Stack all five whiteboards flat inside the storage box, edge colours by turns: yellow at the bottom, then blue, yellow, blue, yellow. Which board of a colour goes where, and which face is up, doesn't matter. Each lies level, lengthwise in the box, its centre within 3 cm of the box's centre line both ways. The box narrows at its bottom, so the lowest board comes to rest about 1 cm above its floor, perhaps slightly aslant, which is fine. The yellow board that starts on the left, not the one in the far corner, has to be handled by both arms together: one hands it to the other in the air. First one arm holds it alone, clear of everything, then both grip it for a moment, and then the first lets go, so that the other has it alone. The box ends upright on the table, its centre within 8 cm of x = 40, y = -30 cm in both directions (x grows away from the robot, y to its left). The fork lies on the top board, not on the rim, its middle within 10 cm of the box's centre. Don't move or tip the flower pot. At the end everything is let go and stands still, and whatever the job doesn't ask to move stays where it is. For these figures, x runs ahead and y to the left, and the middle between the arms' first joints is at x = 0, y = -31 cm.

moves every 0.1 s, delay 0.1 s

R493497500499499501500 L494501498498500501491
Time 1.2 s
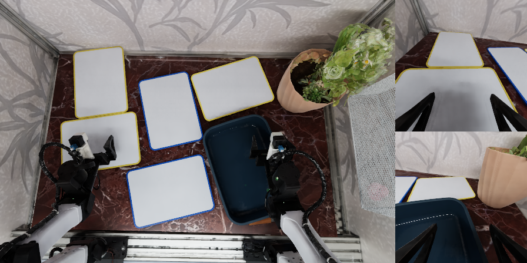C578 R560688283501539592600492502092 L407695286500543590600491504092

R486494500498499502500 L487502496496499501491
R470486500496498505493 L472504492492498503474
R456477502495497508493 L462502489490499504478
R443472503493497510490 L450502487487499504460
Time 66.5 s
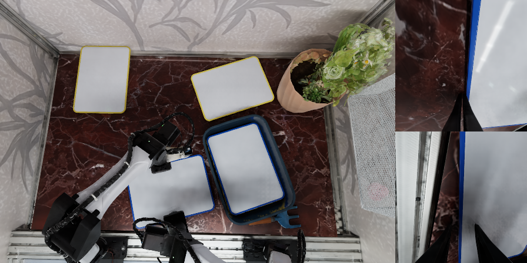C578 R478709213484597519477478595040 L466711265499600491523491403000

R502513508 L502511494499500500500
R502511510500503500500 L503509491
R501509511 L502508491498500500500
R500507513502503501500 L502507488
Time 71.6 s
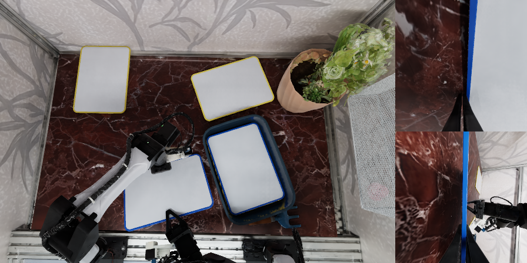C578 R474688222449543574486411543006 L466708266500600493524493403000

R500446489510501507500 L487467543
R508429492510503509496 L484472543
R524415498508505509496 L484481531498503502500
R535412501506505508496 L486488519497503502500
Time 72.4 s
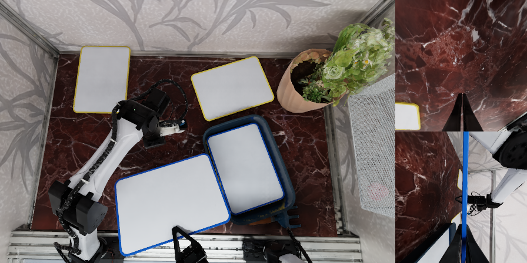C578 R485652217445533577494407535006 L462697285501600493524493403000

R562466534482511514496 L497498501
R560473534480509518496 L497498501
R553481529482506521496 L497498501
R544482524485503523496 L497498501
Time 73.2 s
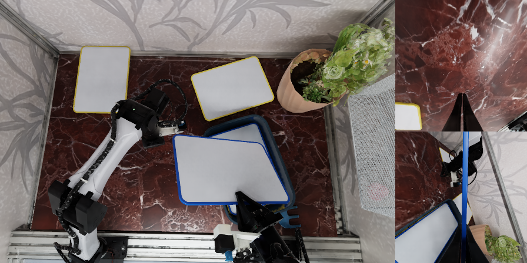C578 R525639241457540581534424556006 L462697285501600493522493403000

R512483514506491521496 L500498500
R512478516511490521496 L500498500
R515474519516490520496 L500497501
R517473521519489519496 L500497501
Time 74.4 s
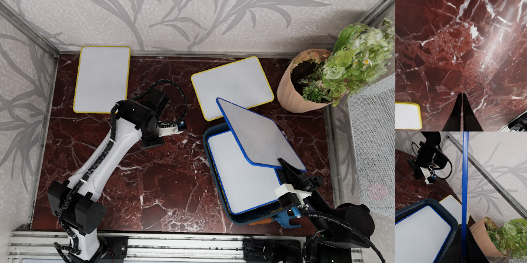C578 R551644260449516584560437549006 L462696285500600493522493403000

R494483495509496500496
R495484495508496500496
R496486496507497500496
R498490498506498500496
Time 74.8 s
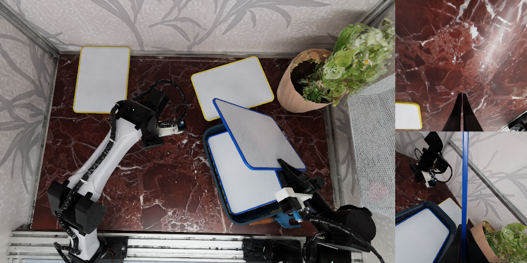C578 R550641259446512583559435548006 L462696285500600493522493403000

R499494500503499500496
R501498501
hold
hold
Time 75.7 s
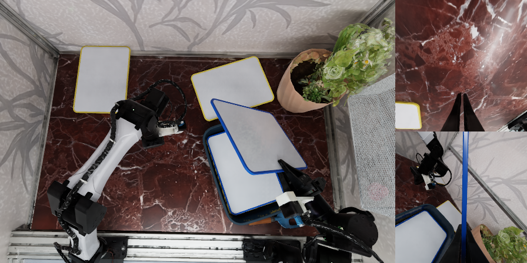C578 R549639259444508583558433546006 L462696285500600494524494403005

L529480480506475502500
L537478472508466501512
L540479468508460501508
L539485467508455500513
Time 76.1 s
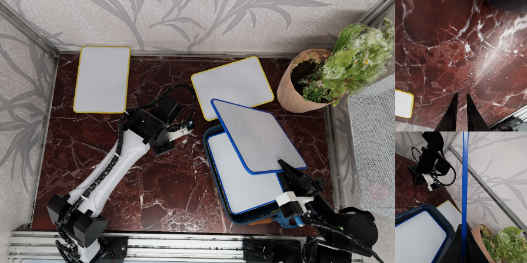C578 R549639259444508583558433546006 L472688279501600502543501410014

L538490470509452498509
L536495472509450496513
L535497473509449494508
L537499475509449492512
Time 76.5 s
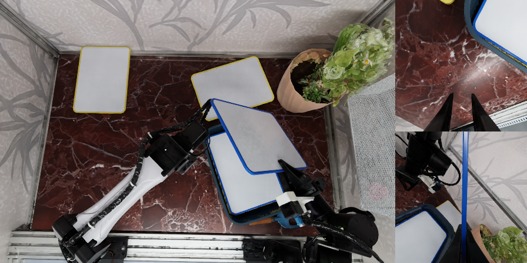C578 R549639259445508583558433546006 L487683266502599511578506438032

L538501475509450490508
L538504476509450488509
L538506477509451486505
L536510479508453484500
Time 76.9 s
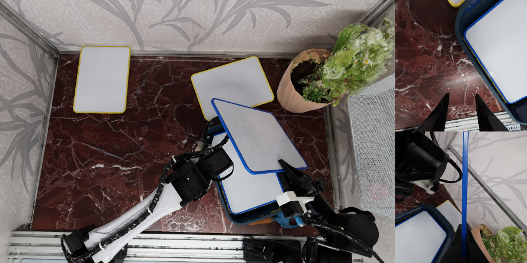C578 R549639259445509583558433546006 L498682257505598519596501472042

L534513481507455484500
L527513487506462486500
L522512493505468488500
L511512500504478493500
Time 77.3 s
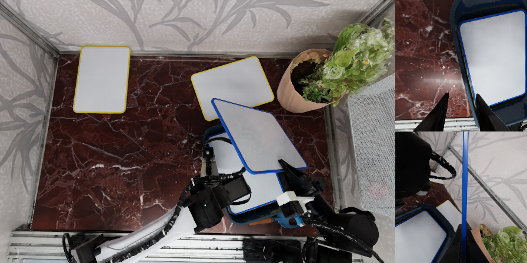C578 R549639259445509583558433546006 L510683248512595528598484511043

L504513503503486497500
L498514505502492501500
L497513505502495502500
L497512504502497503500
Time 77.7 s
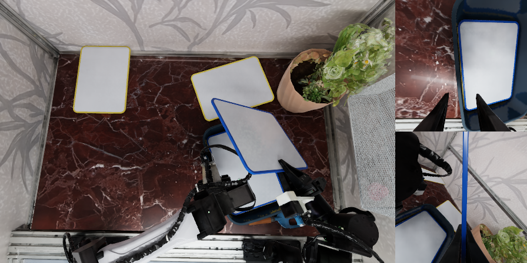C578 R549639259445509583558433546006 L512683247514594530596479520043

L496512504502498503500
L496511503501498503500
L498509502500499503500
L500506501
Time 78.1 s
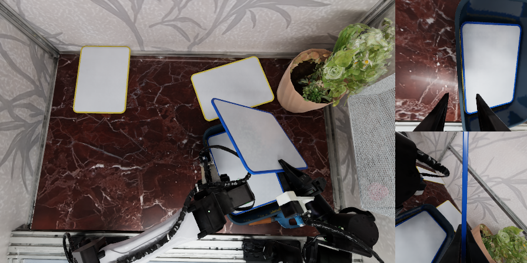C578 R549639259445509583558433546006 L511685248512594532595480522043

L500506500
L500505500
hold
hold
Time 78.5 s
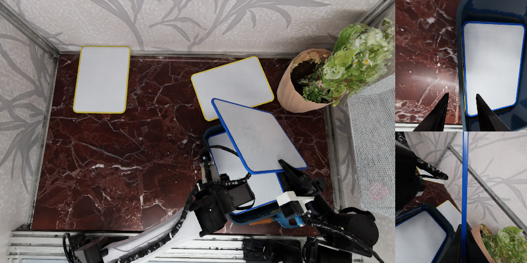C578 R549639259445509583558433546006 L511686248510594532596482522043

hold
hold
hold
hold
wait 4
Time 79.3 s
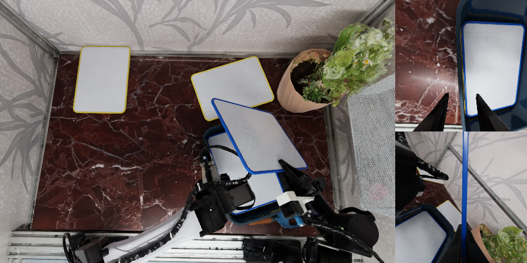C578 R549639259445509583558433546006 L511686248511594532596482522043

hold
L503505502
L504510504
L506519507
L507525509500499500500
L507527511
L505528511
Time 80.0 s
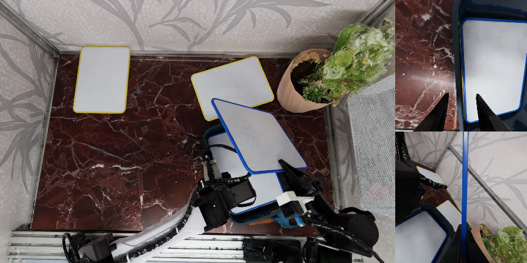C578 R549639259445509583558433546006 L513691250510594532596483523043

L502524509500500499496
L501520507
L500514505500501499490
L501509502500501500490
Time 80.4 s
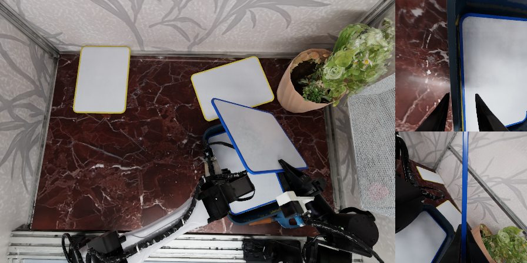C578 R549639259445509583558433546006 L514697253510594532595482524039

L499507500500501500490
L498506500500501501490
L500506500500501500490
L501505501500501499490
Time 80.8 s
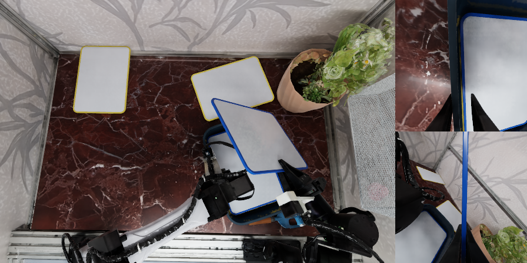C578 R549639259445509583558433546006 L513698253509594532595483524022

L502505501500501499490
L503503501500501498490
L504501501500501498492
L504500500500500498494
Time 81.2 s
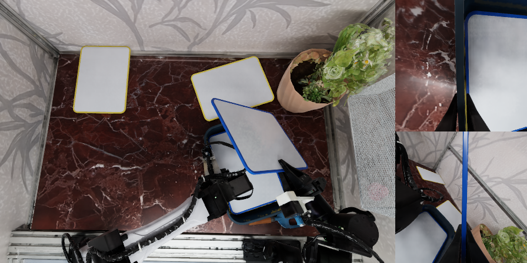C578 R549639259445509583558433546006 L513699253509594533596483524009

L503499499500501499495
L501499497499500500495
L500499498499500500495
L500499498499500500505
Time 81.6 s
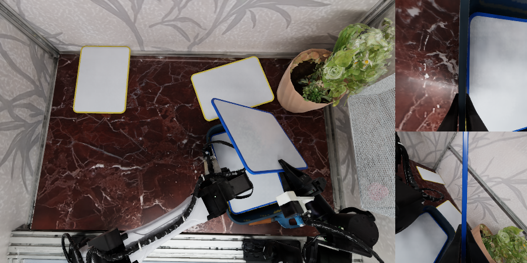C578 R549639259445509583558433546006 L513699254510594533595482524008

L497499498
L494498498
L487497499499501500500
L481496498
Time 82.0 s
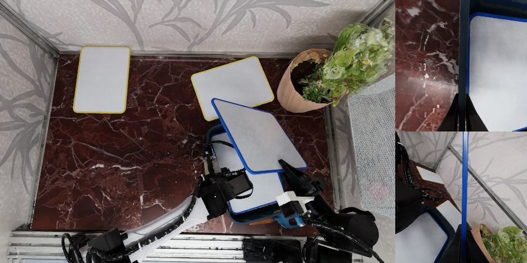C578 R549639259445509583558433546006 L513699254510594533595481524008

L471495499499503501500
L463494501499504502500
L452493504498504504500
L447492508499505504500
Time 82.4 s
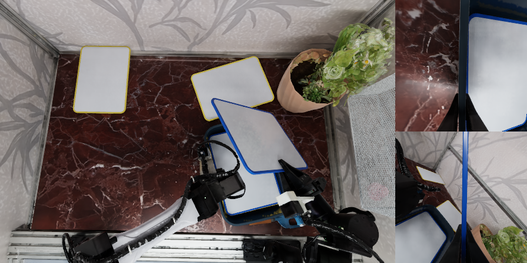C578 R549639259445509583558433546006 L509699254516593533596477519008

L445492512499507504500
L446492514500508504500
L449492517501511503500
L451492518501513503500
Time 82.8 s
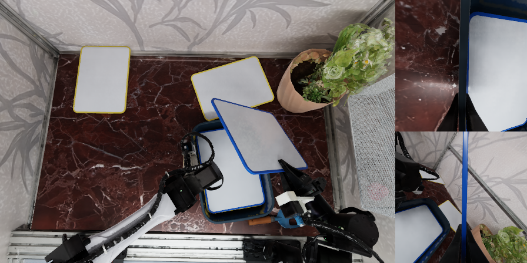C578 R549639259445509583558433546006 L495699257517594530597479512008

L453492519501515502500
L456493521501517502500
L458492523502519502500
L461492525502520502500
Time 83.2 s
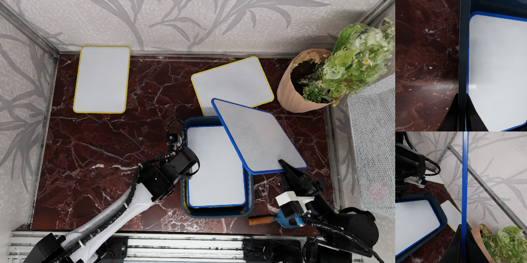C578 R549639259445509583558433546006 L482699264520594527598479499008

L463492526502522502500
L464492528502524502500
L469492529502526501500
L474492531501528501500
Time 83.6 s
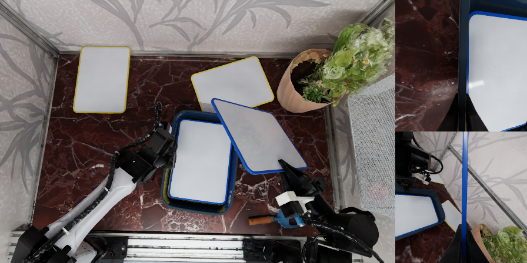C578 R549639259445509583558433546006 L471699273524594523596480481008

L479492533501529500500
L481492533501530500500
L482492532501531500500
L484493532501531500500
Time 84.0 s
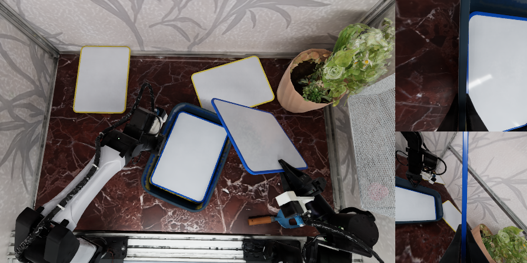C578 R549639259445509583558433546006 L463699287530594515587480455008

L487493529501530500500
L490493525500529500500
L492493519500525499500
L493493514499522499500
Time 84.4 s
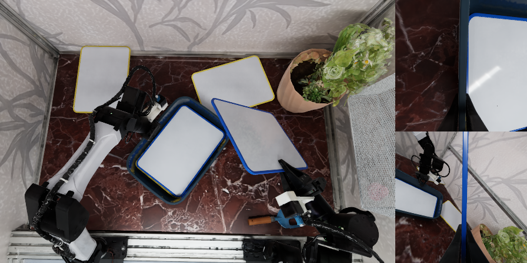C578 R549639259445509583558433546006 L460699297532594510575481436008

L494493507498518499500
L495493503498515499500
L497493498498510499509
L497493494497507499500
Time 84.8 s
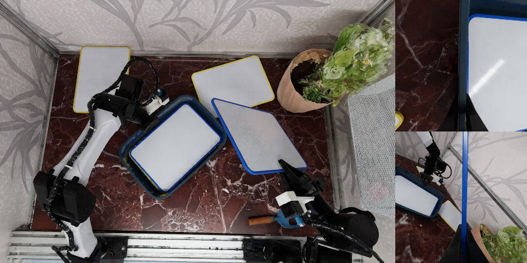C578 R549639259445509583558433546006 L459699303533594506564482425008

L498493493497505499500
L499493494498504498500
L499493494498503498500
L499493494498502498515
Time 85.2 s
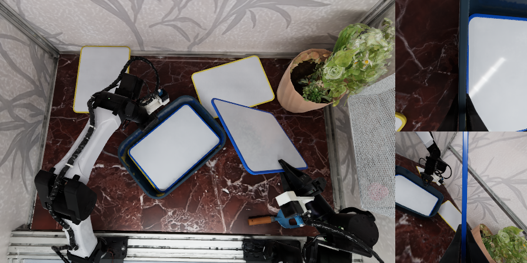C578 R549639259445509583558433546006 L459699303533594505562482423008

L499493494498502499515
L500494496499500499509
L500495499
L500496501
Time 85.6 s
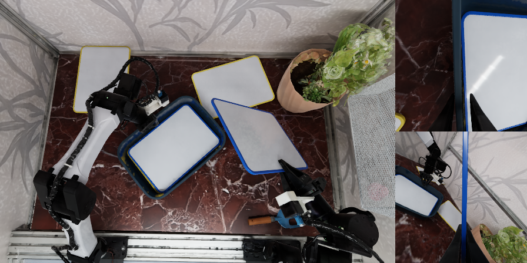C578 R549639259445509583558433546006 L459699301534594501559479422022

L500496501
L498492501500498500512
L497488501500498500512
L492476501501498500511
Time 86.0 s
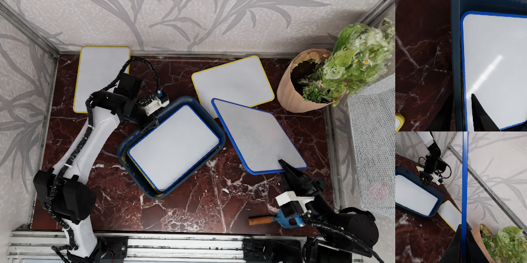C578 R549639259445509583558433546006 L459698301534594501559479422030

L489467501501499500505
L488466499
L490467498
L494479495
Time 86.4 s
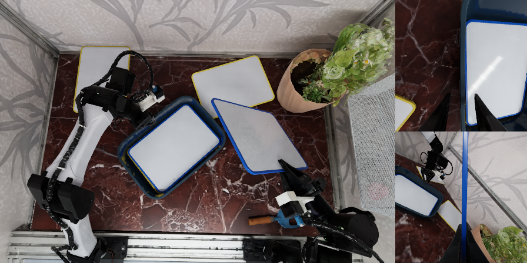C578 R549639259445509583558433546006 L455690303535594503561480423038

L497488494
L499493495
L500494497
L500493499
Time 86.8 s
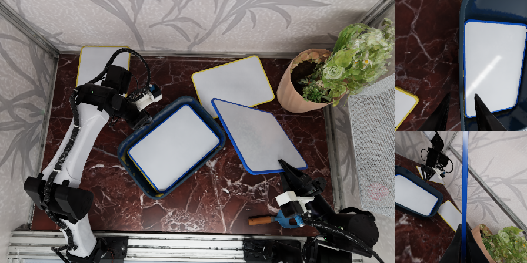C578 R549639259445509583558433546006 L455688302534594501561479423038

L500493500
L500494500
L501495500
L501497500
